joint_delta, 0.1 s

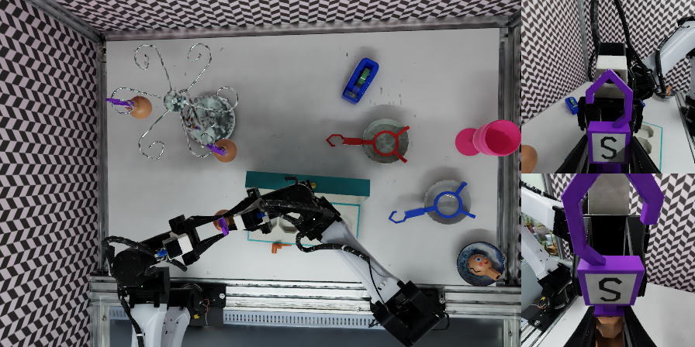R joints 43 113 76 35 -67 -4, 252 153 254, -35 94 0, 94 35 4, 23. L joints 4 53 33 22 73 0, 248 160 295, 35 -94 0, -94 -35 -1, 31. Camera 377 -4 1071, -2 10 -99, -1 -100 -10

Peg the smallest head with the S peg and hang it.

R500499499495501500494 L497499508489497499469
